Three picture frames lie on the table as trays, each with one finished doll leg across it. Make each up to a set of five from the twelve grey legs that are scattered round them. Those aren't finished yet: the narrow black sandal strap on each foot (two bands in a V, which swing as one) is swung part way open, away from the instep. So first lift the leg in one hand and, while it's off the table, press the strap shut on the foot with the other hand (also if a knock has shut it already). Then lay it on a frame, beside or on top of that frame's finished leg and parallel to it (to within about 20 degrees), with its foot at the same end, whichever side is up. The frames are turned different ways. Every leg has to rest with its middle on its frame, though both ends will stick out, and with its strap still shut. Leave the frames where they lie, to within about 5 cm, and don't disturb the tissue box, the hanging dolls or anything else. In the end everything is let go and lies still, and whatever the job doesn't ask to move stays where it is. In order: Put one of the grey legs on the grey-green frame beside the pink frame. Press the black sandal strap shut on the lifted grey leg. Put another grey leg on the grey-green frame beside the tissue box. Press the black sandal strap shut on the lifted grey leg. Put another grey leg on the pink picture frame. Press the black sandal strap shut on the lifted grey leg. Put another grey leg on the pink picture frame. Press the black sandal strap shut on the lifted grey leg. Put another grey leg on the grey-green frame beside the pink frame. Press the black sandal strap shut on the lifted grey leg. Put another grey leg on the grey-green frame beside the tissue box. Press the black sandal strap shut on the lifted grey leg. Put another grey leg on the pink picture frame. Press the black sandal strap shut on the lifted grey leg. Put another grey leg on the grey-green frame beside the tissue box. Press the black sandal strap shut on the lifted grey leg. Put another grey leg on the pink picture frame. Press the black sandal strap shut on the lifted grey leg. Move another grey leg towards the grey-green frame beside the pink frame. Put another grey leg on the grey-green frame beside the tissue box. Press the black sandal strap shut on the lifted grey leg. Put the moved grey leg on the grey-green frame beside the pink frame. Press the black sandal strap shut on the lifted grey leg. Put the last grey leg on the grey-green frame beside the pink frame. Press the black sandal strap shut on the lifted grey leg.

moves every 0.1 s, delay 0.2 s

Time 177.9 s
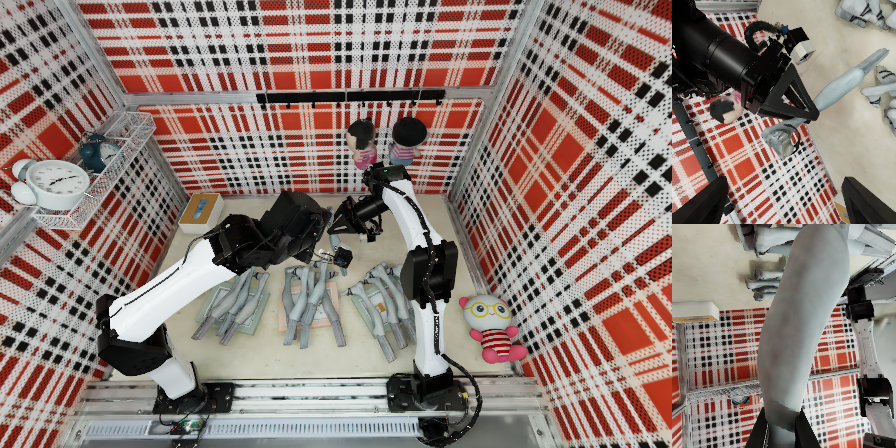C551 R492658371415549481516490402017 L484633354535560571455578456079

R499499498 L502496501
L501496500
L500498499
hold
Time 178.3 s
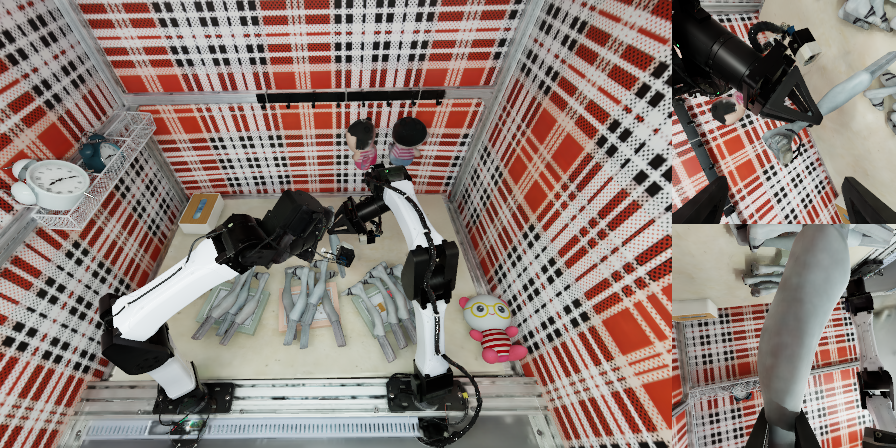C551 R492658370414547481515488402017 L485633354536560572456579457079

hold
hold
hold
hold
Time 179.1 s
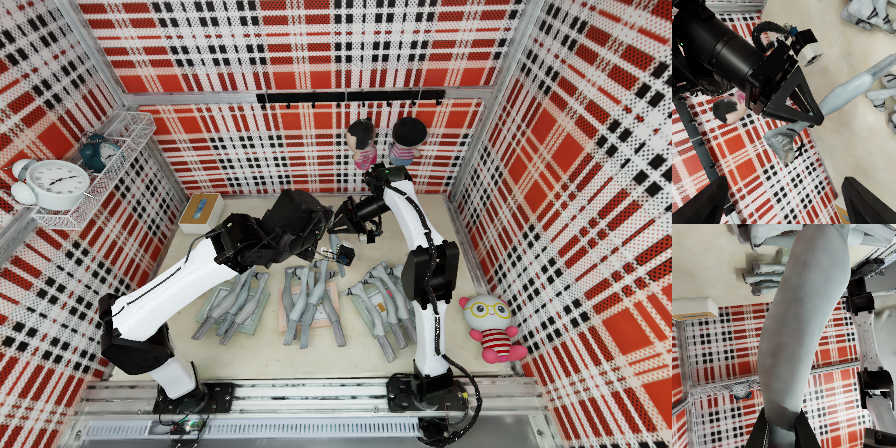C551 R492658371414547481515489402017 L485632354536559572457579456079

L515525534502505499500
L515530537501504500500
L512525532501504500500
L510515518501504500500
L505509509501503500500
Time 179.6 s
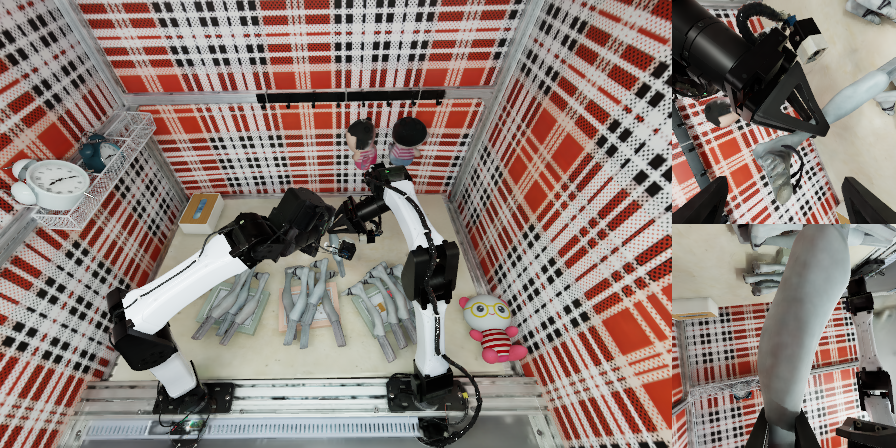C551 R492658371414547481515489402017 L487641364536560572457579456079

L504500503502502500500
L503496499502502499500
L502497498501502500460
L501498498501502500460
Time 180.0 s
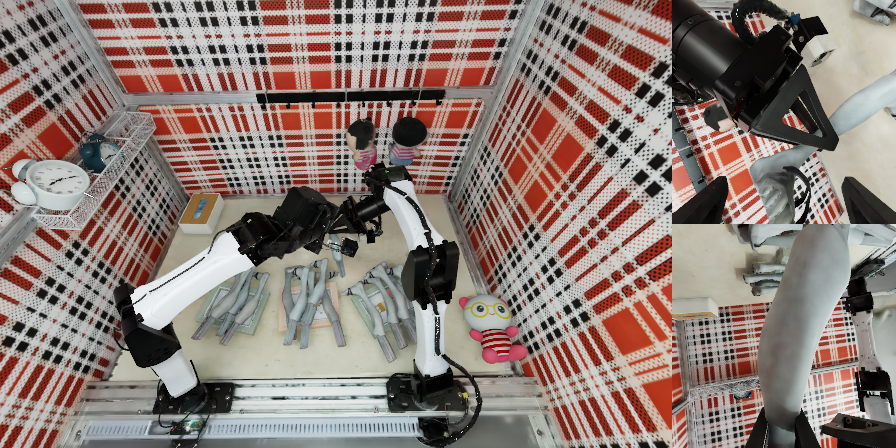C551 R492658371414547481515489402017 L489641366538558572458580457079

L500498499501502501460
L500498499501502501479
L499501498501502502487
L498501497500502502493
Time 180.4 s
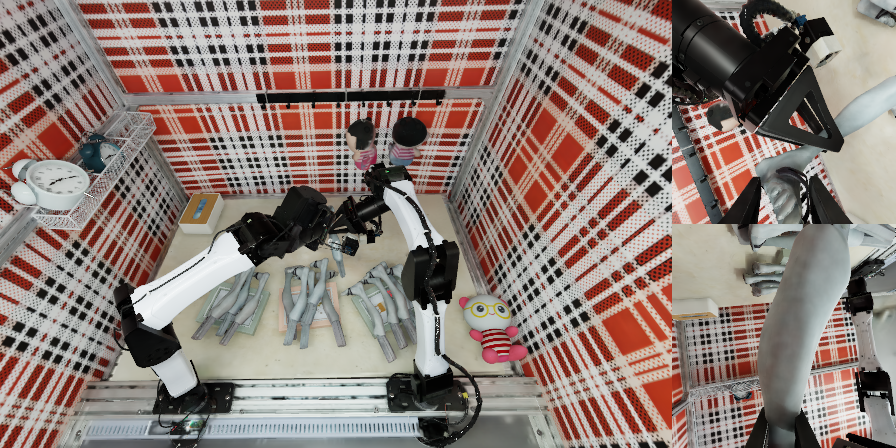C551 R492658371414547481515488402017 L489640366539557572459581458026

L498502498500501502494
L498502498500501502494
L498501498500501502529
L498501498500501502529
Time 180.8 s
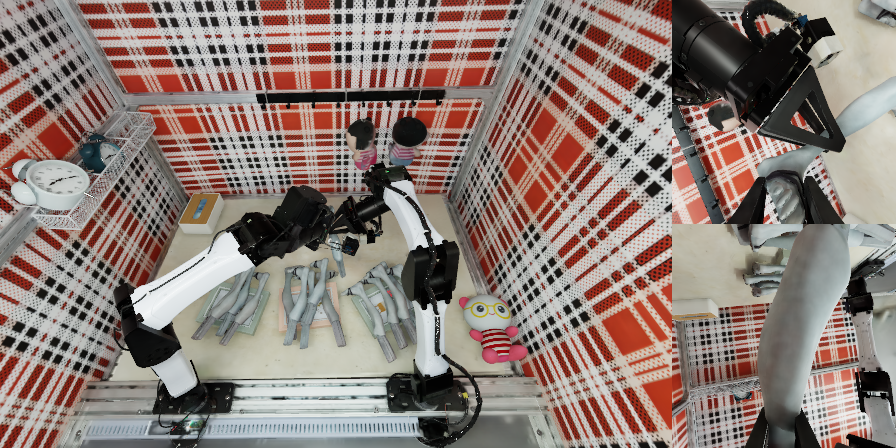C551 R492658371414547481515488402017 L489640366539557572459581458025

L498501498500501501518
hold
L499497499
L500494500
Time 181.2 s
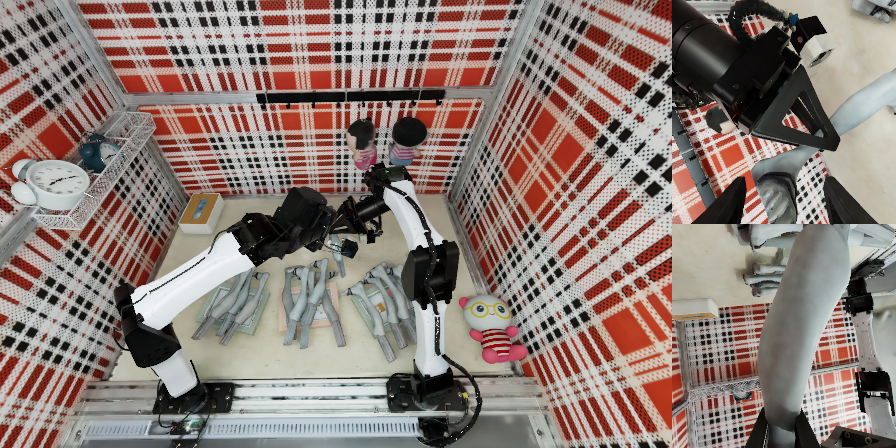C551 R492658371414547481515488402017 L489642365538559571455579459053

L500494500
L501496501
L501497500
L501497501
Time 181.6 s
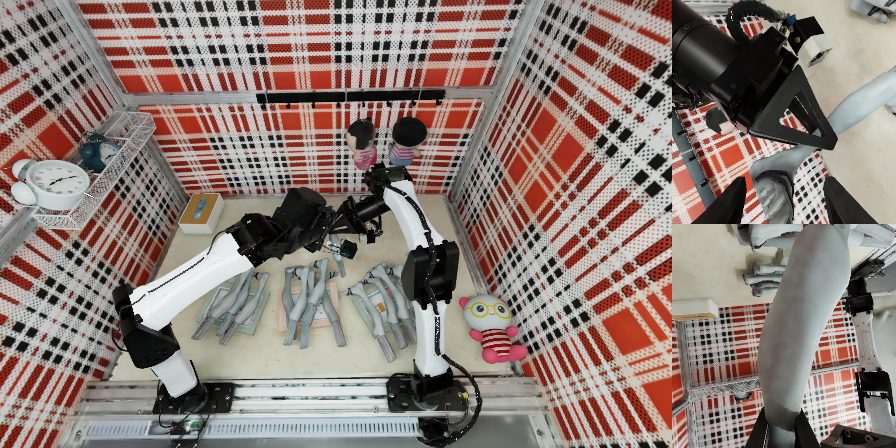C551 R492658371414547481515488402017 L489642365538558571455580459053

L501497501
L501497501
L501497501
L501497501
L501497501
L501497500
L501497501
L501498501
L500498501
hold
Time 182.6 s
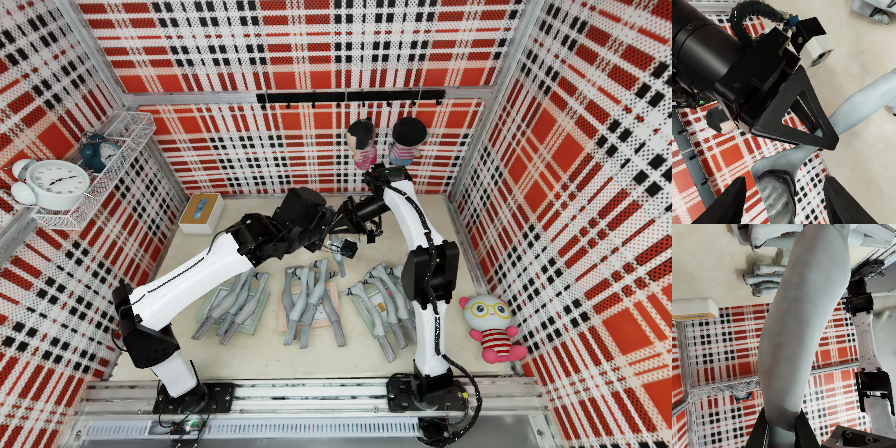C551 R492658371414547481515488402017 L489641365539558572456580459053

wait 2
L491500490498498503500
L481499480496496505500
L471484465496495504500
L464469453497494501500
R498503501512493500490 L449463453499490497500
